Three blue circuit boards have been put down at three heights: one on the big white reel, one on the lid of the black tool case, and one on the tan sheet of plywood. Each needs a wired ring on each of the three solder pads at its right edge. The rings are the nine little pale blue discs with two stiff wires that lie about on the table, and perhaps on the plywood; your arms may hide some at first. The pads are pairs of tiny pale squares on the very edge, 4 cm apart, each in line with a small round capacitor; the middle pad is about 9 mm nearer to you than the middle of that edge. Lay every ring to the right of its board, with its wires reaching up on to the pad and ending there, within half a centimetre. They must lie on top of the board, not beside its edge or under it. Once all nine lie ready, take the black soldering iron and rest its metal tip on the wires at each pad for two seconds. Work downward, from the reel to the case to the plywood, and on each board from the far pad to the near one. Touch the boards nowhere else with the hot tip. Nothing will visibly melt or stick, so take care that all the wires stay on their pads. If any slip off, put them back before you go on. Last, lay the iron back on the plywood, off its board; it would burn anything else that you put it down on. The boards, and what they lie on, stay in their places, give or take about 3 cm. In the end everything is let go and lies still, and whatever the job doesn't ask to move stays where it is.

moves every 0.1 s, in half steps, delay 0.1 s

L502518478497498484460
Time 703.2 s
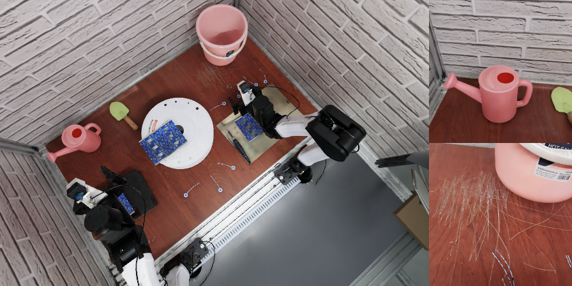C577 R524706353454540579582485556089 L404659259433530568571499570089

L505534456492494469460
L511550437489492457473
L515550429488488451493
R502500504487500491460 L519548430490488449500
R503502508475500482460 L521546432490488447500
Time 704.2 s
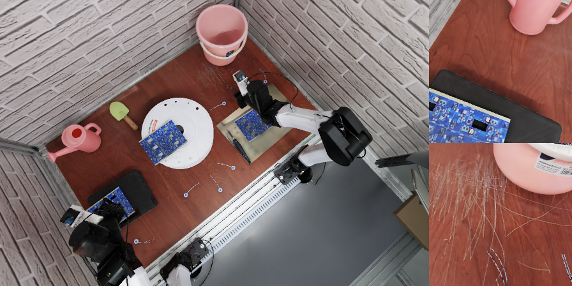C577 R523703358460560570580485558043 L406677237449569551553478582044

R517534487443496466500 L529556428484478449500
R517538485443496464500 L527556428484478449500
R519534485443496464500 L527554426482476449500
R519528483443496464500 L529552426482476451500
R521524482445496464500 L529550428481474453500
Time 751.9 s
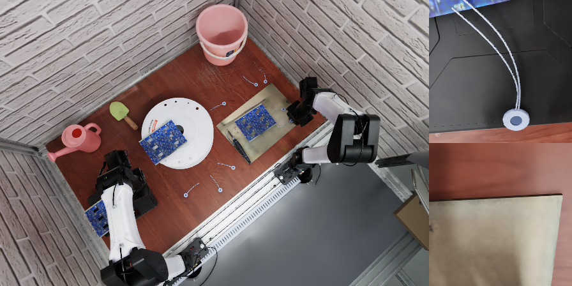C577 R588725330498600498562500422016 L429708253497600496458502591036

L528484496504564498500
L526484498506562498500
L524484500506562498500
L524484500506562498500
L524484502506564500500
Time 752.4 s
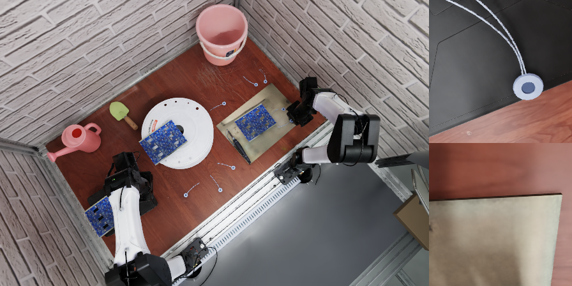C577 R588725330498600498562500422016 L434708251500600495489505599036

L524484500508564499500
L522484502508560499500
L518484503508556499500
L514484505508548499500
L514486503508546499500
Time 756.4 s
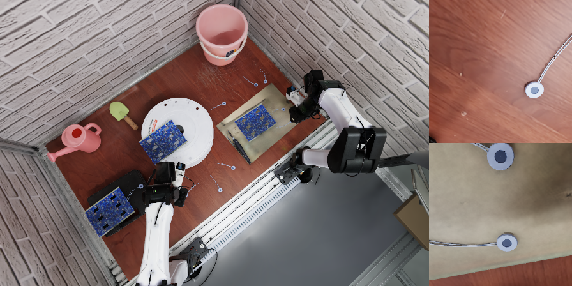C577 R587712326502600494585502552036 L461711246499600494595499470036

R499484516508336501500 L530506498504558494500
R499484516508336503500 L530506502504558494500
R497484516506336504500 L530508502504556494500
R497484516506336504500 L530510500504556494500
R497492514508376503500 L522516500504540496500
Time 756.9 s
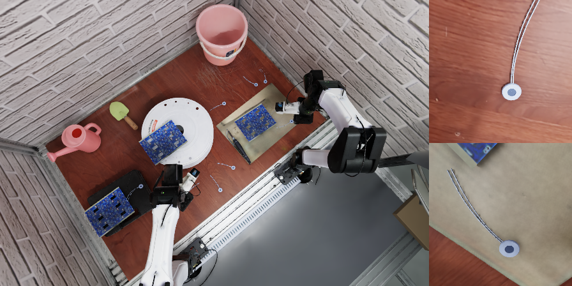C577 R588712325504600496515503599036 L465712245498600494581498441036

R497500514506416502500 L516518503504526496500
R497506512506450502500 L510518505504514496500
R499512508506468502500 L509518507504510496500
R498516504504478502500 L509518507504506496500
R498516504502482502500 L508520505502506496500
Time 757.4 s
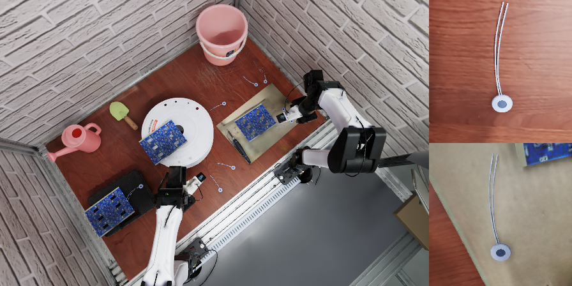C577 R588713326504600500462501593036 L467716244497600495569498427036

R499512508502486502500 L508518503500504496500
R498508506502490502500 L508514503
R498506504502492502500 L508512501
R498502502 L506512500
L506510498
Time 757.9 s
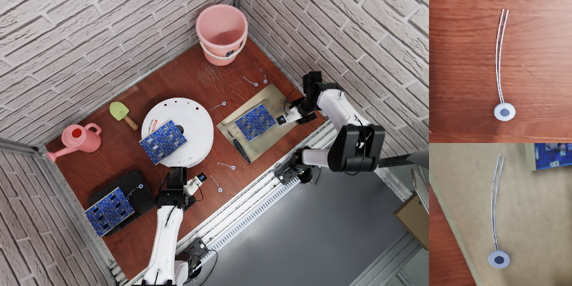C577 R589715327504600501456501590036 L468717245497600497567500426036

L506510498
L506510498
L506508498
L504506500
L504502500
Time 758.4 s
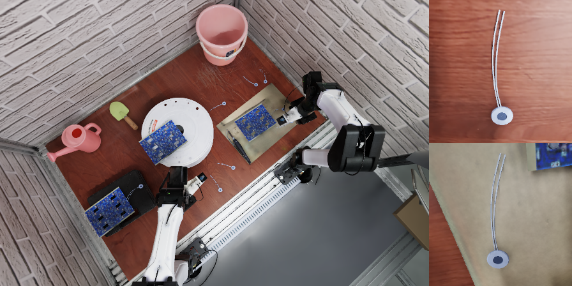C577 R589715327504600501455501589036 L468718245498600496567498426036

hold
hold
hold
hold
R496518500500506502500 L500518500
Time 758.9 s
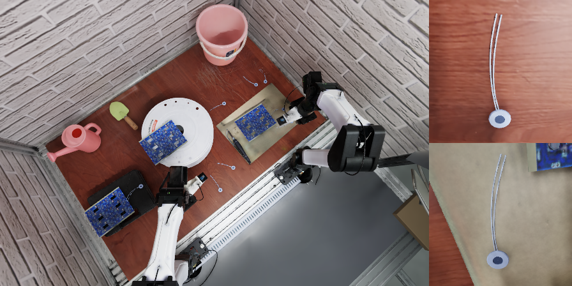C577 R588715327503600501455500589036 L469718245499600496567497426036

R498532498500508502500 L500532498
R498542498500510502500 L502542498
R498530504502510500500 L500528504
R499524510504508500500 L501520510
R499520512504508500500 L501516512506500500500
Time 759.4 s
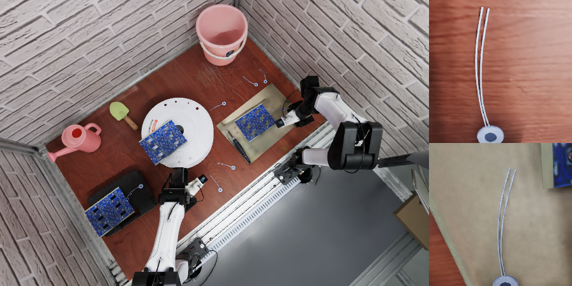C577 R588721326503600501456501590036 L469724243499600494567496426036

R501520508502506500500 L501516508
R500518504 L500516506
R500516504 L500512506
R498516504 L500512506
R500514504 L500510504
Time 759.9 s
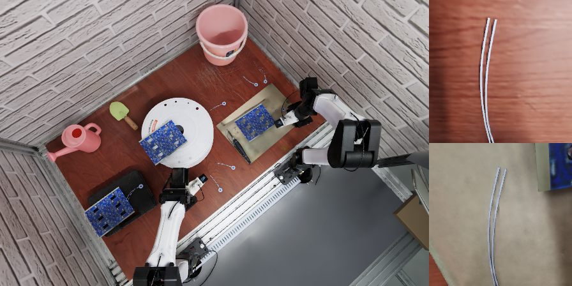C577 R588724326503600502457499590036 L469727244499600495567497426036

R500516502 L500514504
R498518502 L500516502
R500516500 L500512502
R498510502 L500506502
R498506502 L500506504
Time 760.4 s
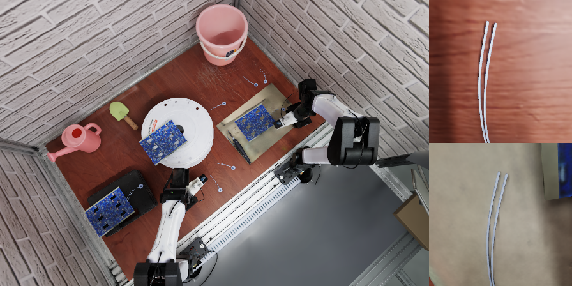C577 R588726326503600502457499590036 L469729244500600495567497426036

R498506504 L500506504
R498506502 L500506504
R498506502 L500506504
R498506504 L500506502
R498506502 L500506500
R498506502 L500506500
R498506502 L500506500
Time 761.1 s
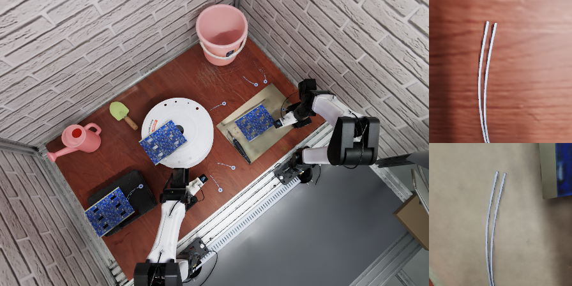C577 R588726326503600502458499591036 L469729244500600495567497426036

R498506504 L500506500
R498506502 L500506500
R498506502 L500506500
R498506502498502500484 L500506500500500500484
R498506502498502500484 L500506500500500500484
R498506502498502500491 L498506500500500500491
R498502500 L498506498
L498504498
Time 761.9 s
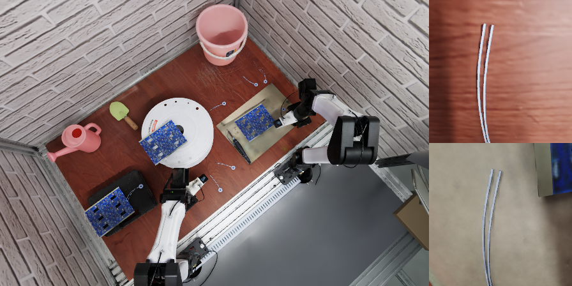C577 R588726327503600502459499591021 L469729244500600496567497426021

L498506498
R498502500500500500490 L498506498498500502491
R498502500500500500490 L498506498498500502491
R498502500498500500494 L498504498498500502494
R498502498498500500495 L498504498
R498502498498500500495 L498504498
L498506498
R500478500498500500505 L498482498498500502506
R500454500 L498458498
R500454500 L496460502
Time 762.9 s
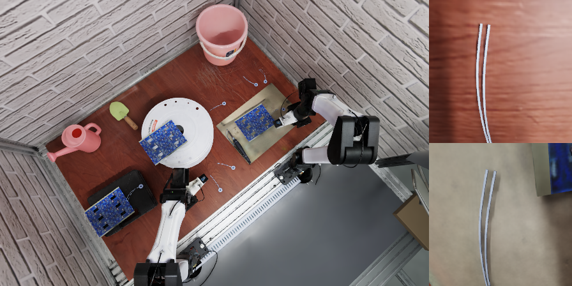C577 R588726327503600502459500591016 L469729244500600495567496426016

R500462500 L496462504
R502476494 L496466506
R501482492 L496468506
R502482496 L497468508
R502480498 L497474508
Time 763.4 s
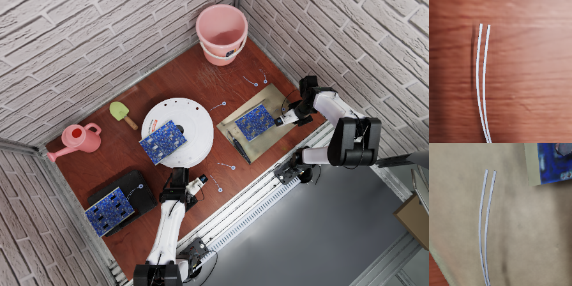C577 R588723327503600500459501591016 L469727244500600494567495426016

R502482502 L498484504
R500488502 L498496498
R500496500
hold
hold
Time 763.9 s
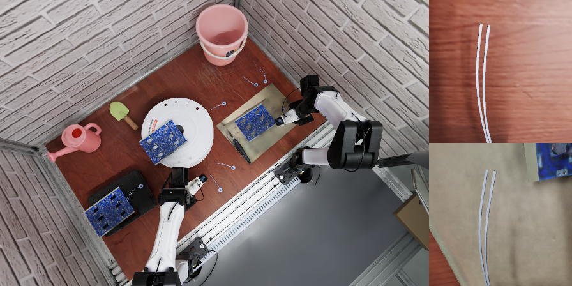C577 R588720327503600501459501591016 L469724244499600495567497426016

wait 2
L490480505502484500500
L480460507500468500500
L473444510500452500500
L468436506500444500500
L468446496496440500500
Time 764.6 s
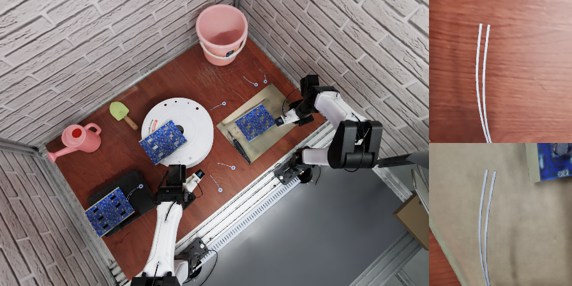C577 R588720326503600501459501591016 L467718247500600497575499434016

L469456490494440500500
L469466490492438501500
L467472490494438500500
L468474494494438500500
L468476494494438500500
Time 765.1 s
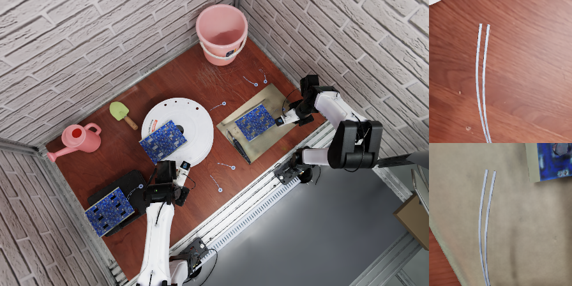C577 R588720326503600501459501591016 L461709249501600498593498463016

L468476498494438500500
L468478498494438500500
L468482498492438501500
L468482496492438501500
L468482496492438501500
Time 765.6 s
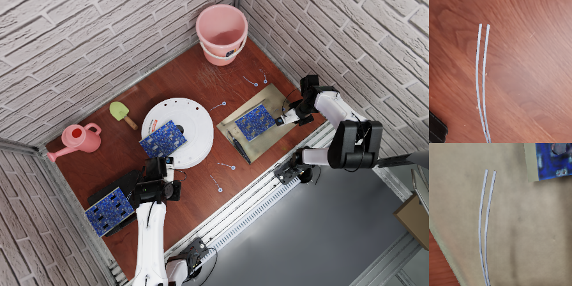C577 R588720327503600501459500591016 L456702251502600499600498497016

L468482496492436501500
L468484496492436501500
L468484496492436501500
L468494496492438503500
L466502496492440503500
